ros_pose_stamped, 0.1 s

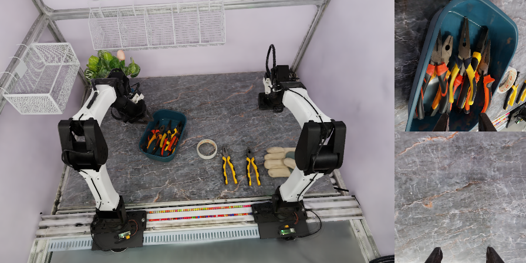R 418 -311 138, 48 0 -88, 0 -100 0, 40. L 370 193 135, 2 -51 -86, 6 -86 51, 25. Camera -178 8 898, 53 -2 -85, -6 -100 -1
right_pose: {position: {x: 0.4182, y: -0.3115, z: 0.1378}, orientation: {x: -0.969, y: 0.002, z: -0.247, w: 0.001}}
right_gripper: {position: 0.0398}
left_pose: {position: {x: 0.3702, y: 0.1928, z: 0.1349}, orientation: {x: 0.964, y: 0.032, z: 0.004, w: 0.266}}
left_gripper: {position: 0.0251}

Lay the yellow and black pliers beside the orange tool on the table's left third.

right_gripper: {position: 0.0399}
left_pose: {position: {x: 0.3740, y: 0.1838, z: 0.1502}, orientation: {x: 0.957, y: 0.012, z: 0.024, w: 0.288}}
left_gripper: {position: 0.0241}
